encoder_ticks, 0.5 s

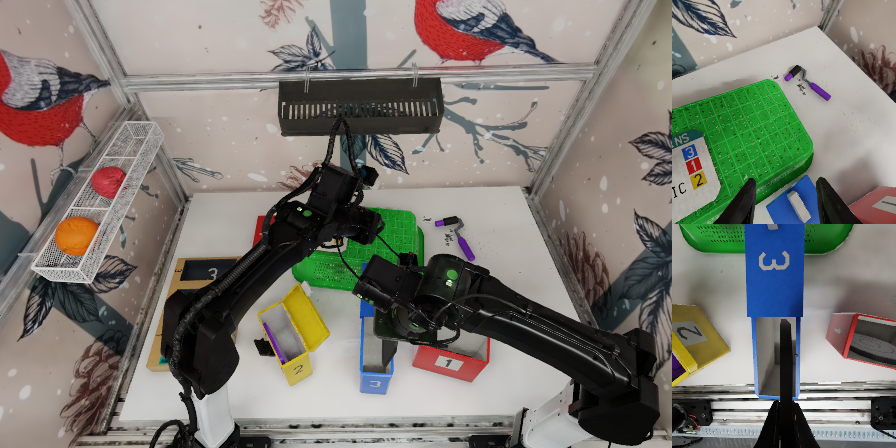R joints 64 90 98 -84 12 67, 176 -45 243, 28 11 -95, -9 -99 -14, 6. L joints -35 105 102 -37 10 -7, 412 -18 257, 51 -56 -65, -60 -78 20, 41. Camera -109 48 894, 63 2 -78, 0 -100 -3
2772,3072,3169,1092,2187,2815,6,1650,3247,3207,1628,2164,1973,41

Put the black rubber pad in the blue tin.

2775,3055,3059,1185,2186,2813,0,1650,3247,3203,1631,2163,1973,41
